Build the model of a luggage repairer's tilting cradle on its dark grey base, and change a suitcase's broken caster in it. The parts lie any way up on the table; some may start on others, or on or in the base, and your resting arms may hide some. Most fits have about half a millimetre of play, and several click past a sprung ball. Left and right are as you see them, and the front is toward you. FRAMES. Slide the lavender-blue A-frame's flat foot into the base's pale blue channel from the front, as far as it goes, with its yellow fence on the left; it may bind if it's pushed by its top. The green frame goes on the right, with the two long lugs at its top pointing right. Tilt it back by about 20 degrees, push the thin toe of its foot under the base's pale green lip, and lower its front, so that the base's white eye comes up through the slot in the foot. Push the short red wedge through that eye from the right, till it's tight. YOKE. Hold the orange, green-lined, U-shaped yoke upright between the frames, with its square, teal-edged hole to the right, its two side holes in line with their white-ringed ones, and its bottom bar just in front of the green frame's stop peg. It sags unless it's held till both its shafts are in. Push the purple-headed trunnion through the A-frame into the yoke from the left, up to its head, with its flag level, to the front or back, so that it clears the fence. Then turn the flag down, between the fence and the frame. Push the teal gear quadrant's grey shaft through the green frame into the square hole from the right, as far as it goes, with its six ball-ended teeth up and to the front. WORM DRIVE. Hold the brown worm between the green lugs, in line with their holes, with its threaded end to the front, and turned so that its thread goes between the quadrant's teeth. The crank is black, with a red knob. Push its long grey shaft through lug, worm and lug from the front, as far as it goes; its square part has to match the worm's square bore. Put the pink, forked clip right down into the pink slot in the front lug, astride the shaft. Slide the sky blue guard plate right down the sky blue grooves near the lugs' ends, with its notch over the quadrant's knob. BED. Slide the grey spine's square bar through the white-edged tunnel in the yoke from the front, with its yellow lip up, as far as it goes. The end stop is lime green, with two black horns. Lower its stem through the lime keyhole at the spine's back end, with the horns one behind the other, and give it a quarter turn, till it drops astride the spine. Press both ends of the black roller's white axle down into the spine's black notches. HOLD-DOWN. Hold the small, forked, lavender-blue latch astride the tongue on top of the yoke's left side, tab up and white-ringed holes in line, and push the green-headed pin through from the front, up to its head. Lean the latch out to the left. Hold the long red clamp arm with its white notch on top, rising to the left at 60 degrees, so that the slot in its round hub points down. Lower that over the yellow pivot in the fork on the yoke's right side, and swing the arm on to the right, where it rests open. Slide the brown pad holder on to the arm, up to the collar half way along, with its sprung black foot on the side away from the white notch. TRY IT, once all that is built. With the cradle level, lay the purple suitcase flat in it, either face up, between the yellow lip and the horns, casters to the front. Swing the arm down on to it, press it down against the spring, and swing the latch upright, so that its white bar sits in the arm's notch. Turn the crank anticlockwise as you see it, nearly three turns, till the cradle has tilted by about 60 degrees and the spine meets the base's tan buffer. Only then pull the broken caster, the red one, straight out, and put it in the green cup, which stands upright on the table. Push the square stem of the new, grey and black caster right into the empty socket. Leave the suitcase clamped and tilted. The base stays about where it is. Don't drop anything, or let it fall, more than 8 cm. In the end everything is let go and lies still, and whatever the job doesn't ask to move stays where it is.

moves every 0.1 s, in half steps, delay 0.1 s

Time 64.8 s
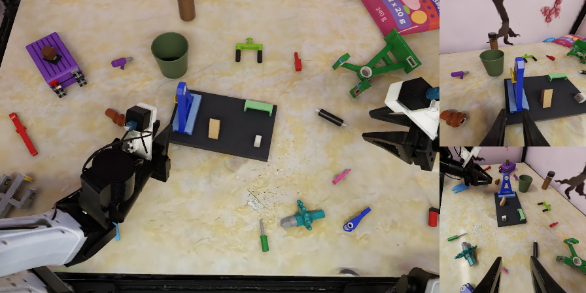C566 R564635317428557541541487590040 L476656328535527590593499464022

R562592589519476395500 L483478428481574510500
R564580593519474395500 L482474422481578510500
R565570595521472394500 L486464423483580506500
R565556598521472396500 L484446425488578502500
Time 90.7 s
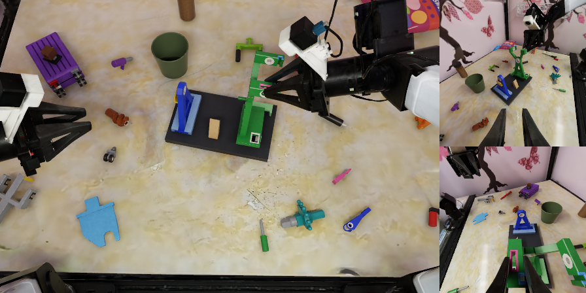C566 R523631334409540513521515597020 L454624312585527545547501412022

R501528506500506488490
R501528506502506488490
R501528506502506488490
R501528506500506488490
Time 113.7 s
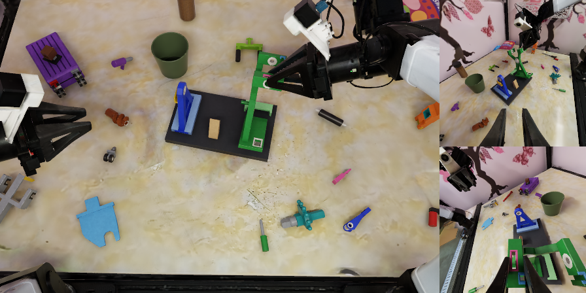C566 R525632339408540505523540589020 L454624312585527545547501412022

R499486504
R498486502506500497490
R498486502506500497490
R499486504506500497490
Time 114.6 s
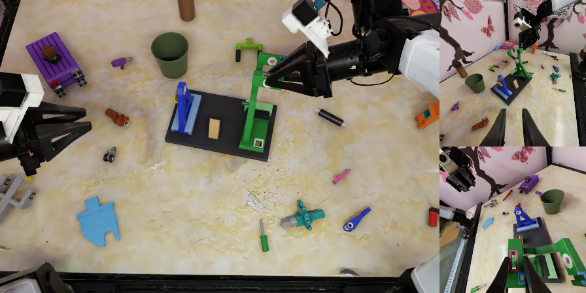C566 R525632340409541505523542588020 L454624312585527545547501412022

R499488504508498501490
R499488506508500503490
R499490506508500503490
R499490504506500503490
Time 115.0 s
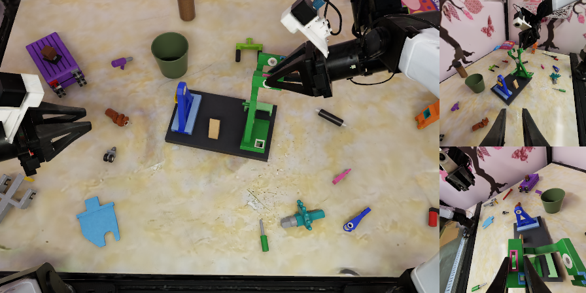C566 R525632339409542504524542588020 L454624312585527545547501412022

R499490504506500503490
R499490504506500503490
R499492504506500503490
R499492504506500503490
R499490504506498501490
R500490502
R500490502
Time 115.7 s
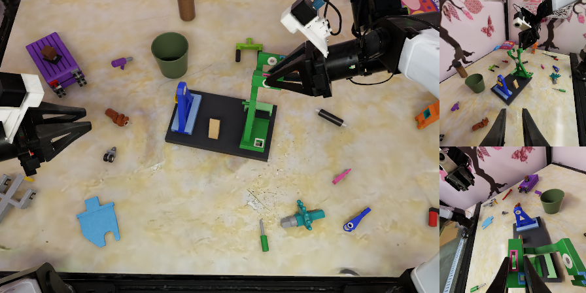C566 R525632340409542505524541588020 L454624312585527545547501412022

R500490502
R500490502
R500490502
R500490502
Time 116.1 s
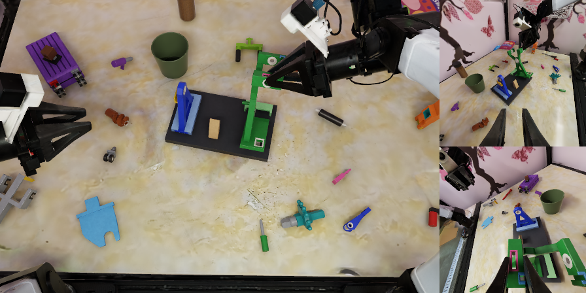C566 R525632340409542505523540588020 L454624312585527545547501412022

R500494502
hold
hold
hold
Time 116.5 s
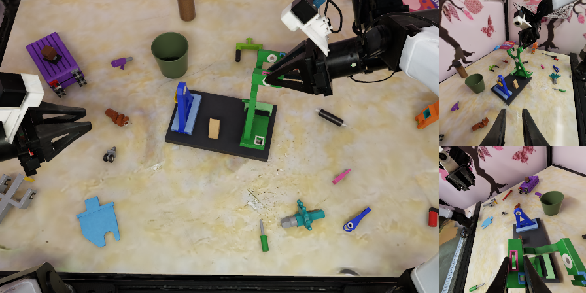C566 R525631340409542505523539589020 L454624312585527545547501412022

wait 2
R498504500504500501490
R494510501510500501490
R494512501510500501490
R496512499506500501490
R496510499
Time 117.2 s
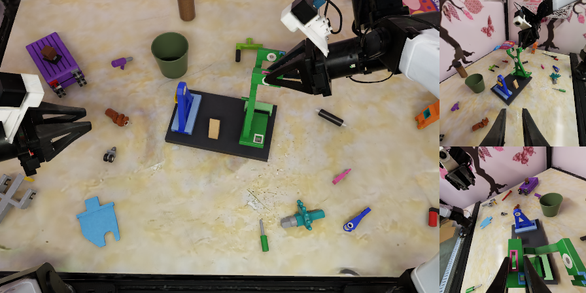C566 R524631340409541506523537590020 L454624312585527545547501412022

R498508498
R498510496
R497510494
R497508494
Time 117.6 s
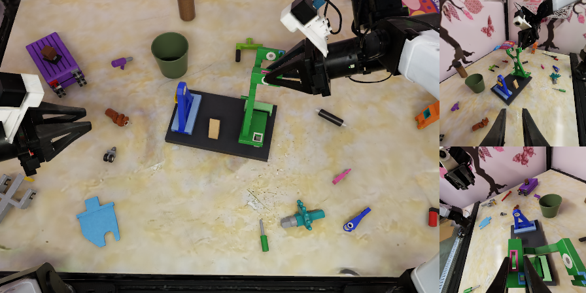C566 R524631341409541506522536591020 L454624312585527545547501412022

R498504496
hold
hold
hold
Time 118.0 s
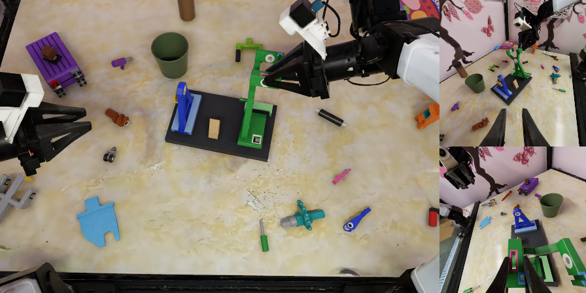C566 R524632340409541506522536591020 L454624312585527545547501412022

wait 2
R504502501
R508502501
R508502501
R510504501
R508504499
R508504499
R506504499
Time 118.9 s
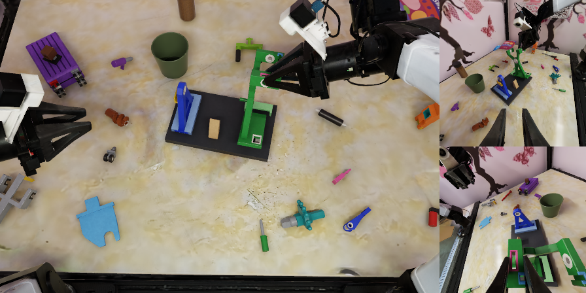C566 R524632340409541506522535591020 L454624312585527545547501412022

R506504499
R506504499
R506502501
R506502501
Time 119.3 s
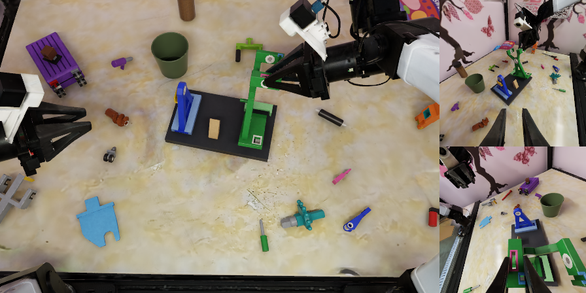C566 R524632340409541506522535591020 L454624312585527545547501412022

R504502501
hold
hold
R499502504500502498490
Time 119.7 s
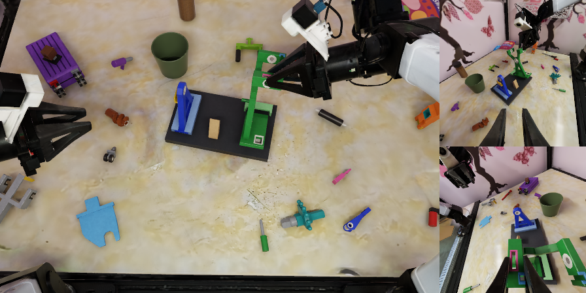C566 R525632340409541506522535591020 L454624312585527545547501412022

R499502508
R500502512502502498490
R500502516504502498490
R501502520
R501504522506502497490
R501504522506502497490
R501508520
R500508518
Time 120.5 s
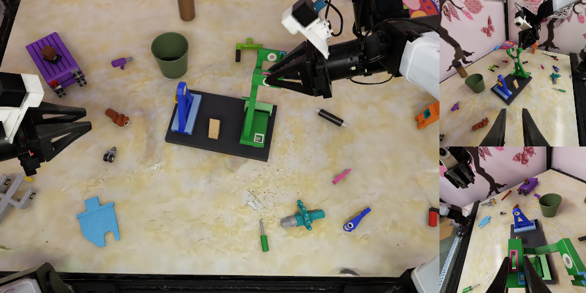C566 R525632340409541507522535591020 L454624312585527545547501412022

R500506518
R500506516
R500506516
R500506514
R500502512
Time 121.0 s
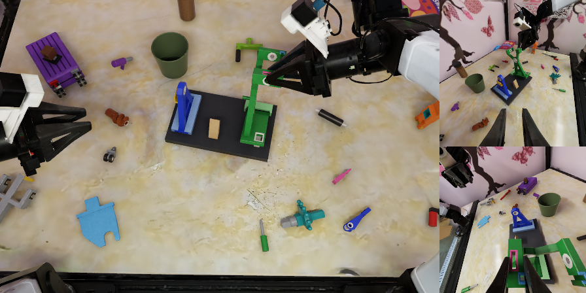C566 R525632341409542507523534591020 L454624312585527545547501412022

R499500508
R501500506
hold
hold
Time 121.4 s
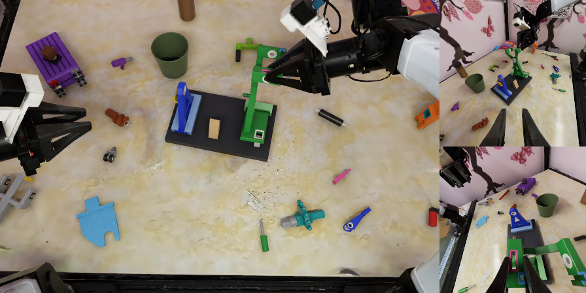C566 R525633342410542508523533591020 L454624312585527545547501412022

hold
R496502497508500499490
R493502491518500498490
R492504485522500497490
R491506479526500495490
R491506479527500492490
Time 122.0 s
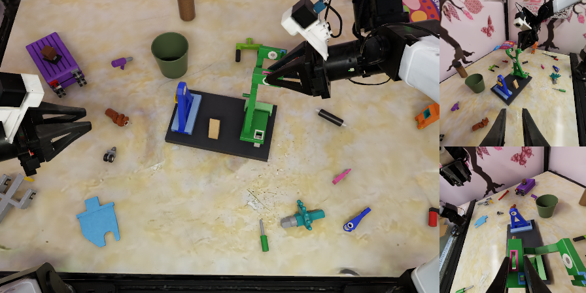C566 R525633341410542510524530593020 L454624312585527545547501412022

R491506479525500493490
R492504485521500493490
R492506487517500494490
R494506485516500496490
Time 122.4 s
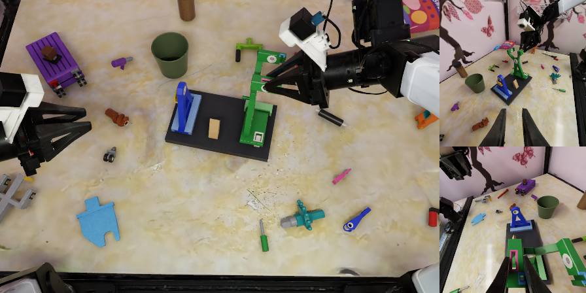C566 R524633338410542513524522594020 L454624312585527545547501412022

R494506483516500496490
R493508481515500494490
R494506485511500495490
R495506489510500497490
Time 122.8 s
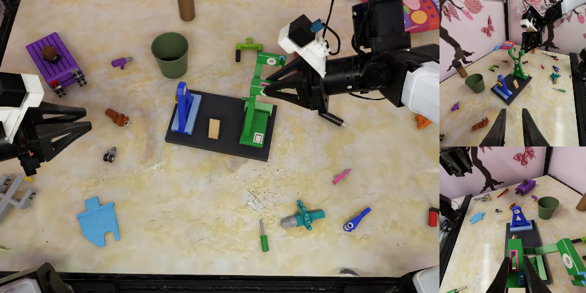C566 R524634336411542515524518595020 L454624312585527545547501412022

R495504491508500497490
R495504493506500497490
R495504493506500497490
R495504493506500497490
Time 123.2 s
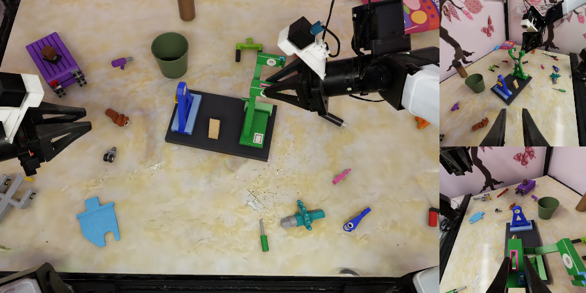C566 R524634336411543515524517595020 L454624312585527545547501412022

R497504494506500497490
R498502496
hold
R498502496508500497490
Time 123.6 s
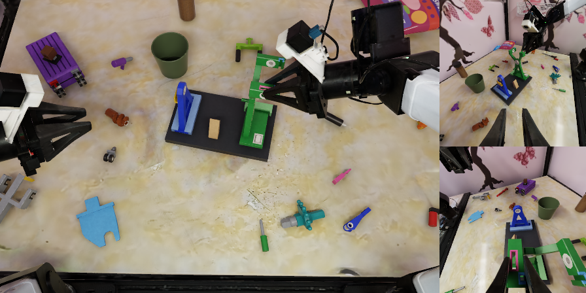C566 R523634335411543516525515596020 L454624312585527545547501412022

R497504494516500496490
R496506488520502495490
R496506486520500495490
R496508486518500496490
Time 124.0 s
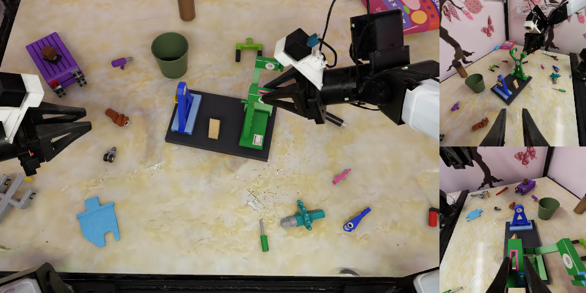C566 R523635333412543519525509596020 L454624312585527545547501412022

R496508488516500496490
R499506492512500498490
R501508494508502497490
R501512496501502496490
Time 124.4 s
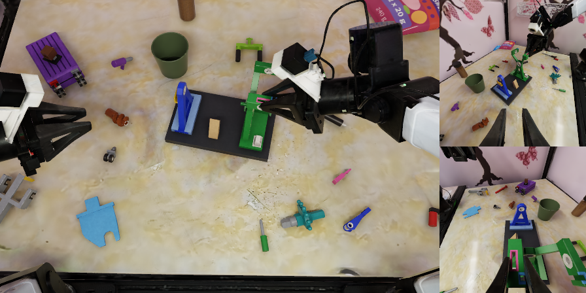C566 R522636330413543522525502597020 L454624312585527545547501412022

R503514496
R506520497495502495490
R507524495493502493490
R507526495491502493490
